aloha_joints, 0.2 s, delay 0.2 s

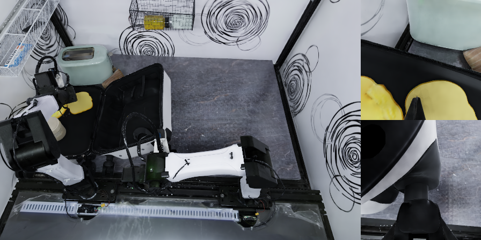R joints 92 101 81 -73 45 85, 109 6 177, 71 -2 -70, 10 -99 13, 42. L joints 23 88 53 -10 2 2, 385 463 133, 66 24 -71, 35 -94 1, 0. Camera -176 -43 894, 51 0 -86, 3 -100 2
[0.401, 1.539, 0.922, -0.168, 0.035, 0.028, 0.00, 1.607, 1.760, 1.411, -1.282, 0.782, 1.477, 0.46]

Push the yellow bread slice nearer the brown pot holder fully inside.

[0.419, 1.578, 0.944, -0.105, -0.070, -0.051, 0.00, 1.607, 1.760, 1.411, -1.282, 0.782, 1.477, 0.39]
